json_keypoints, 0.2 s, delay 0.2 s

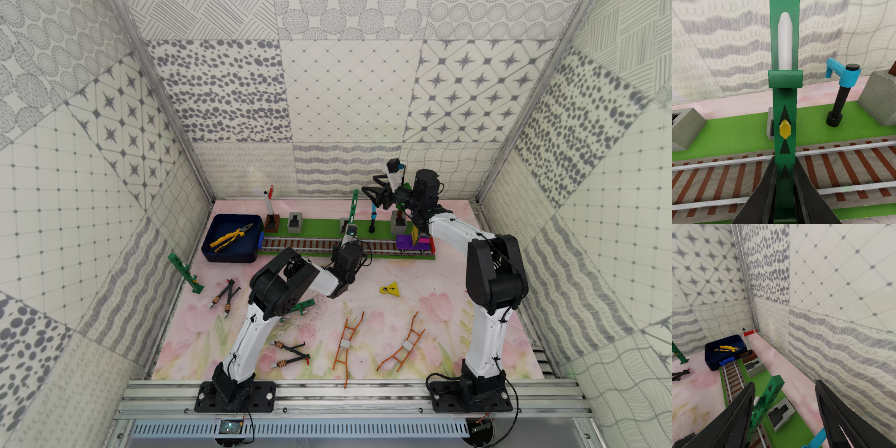R 545 -68 269, 60 79 -10, 80 -60 -2, 64. L 474 2 63, 96 -6 -29, -10 -99 -11, 16. Camera -135 44 878, 64 0 -76, 0 -100 0
{"right": {"points": [472.5, -163.6, 280.3, 511.1, -42.9, 269.3, 578.0, -93.7, 267.9]}, "left": {"points": [358.9, 9.3, 97.3, 472.0, -16.0, 61.1, 475.5, 19.5, 65.0]}}

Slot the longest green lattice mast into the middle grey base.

{"right": {"points": [523.4, -134.3, 263.5, 548.5, -11.9, 252.8, 612.7, -46.9, 252.6]}, "left": {"points": [359.3, 10.2, 122.4, 474.6, -13.2, 93.5, 476.9, 20.3, 95.3]}}
